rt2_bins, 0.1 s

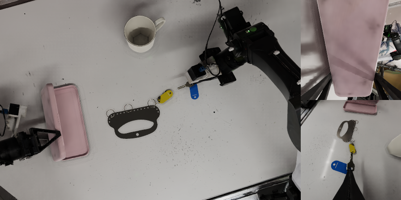R 365 -133 75, -13 70 -71, 99 16 -3, 1. L 331 288 65, 5 -90 -44, -2 -44 90, 90. Camera 189 55 1197, 14 -4 -99, -29 -96 0

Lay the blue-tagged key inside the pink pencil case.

0 128 128 129 128 128 128 255 128 128 128 128 128 128 37
